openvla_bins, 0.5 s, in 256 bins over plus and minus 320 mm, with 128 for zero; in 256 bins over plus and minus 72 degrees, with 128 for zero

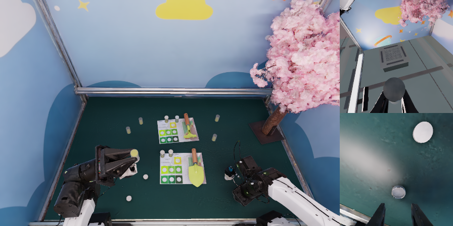R 299 356 829, -7 58 81, 84 -41 36, 37. L -101 113 514, 91 -37 -18, -22 -81 54, 19. Camera 895, 1 -65 -76

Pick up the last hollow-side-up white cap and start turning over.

128 128 128 128 128 128 102 128 128 129 128 128 127 15
